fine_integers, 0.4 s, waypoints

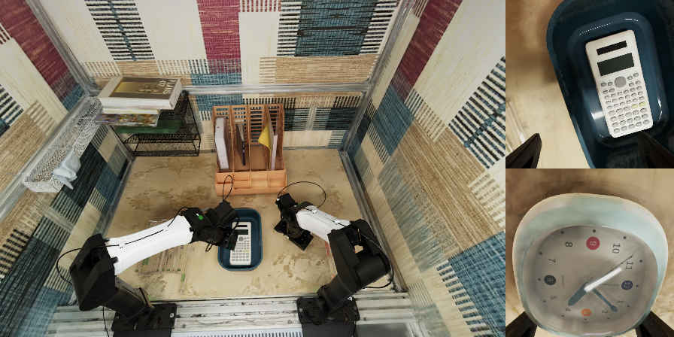R 249 -222 25, 9 -8 -99, -66 -75 0, 89. L 225 52 108, 26 -12 -96, -32 -95 3, 90. Camera -112 -59 915, 63 -1 -77, -3 -100 -1
24867,-22213,2465,28987,-10908,1740,8927,22501,5172,10787,29952,-4783,4218,9041

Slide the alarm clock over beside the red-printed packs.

24194,-23046,3056,28564,-11111,2229,9160,23213,-1291,11131,28745,-6004,6119,9155
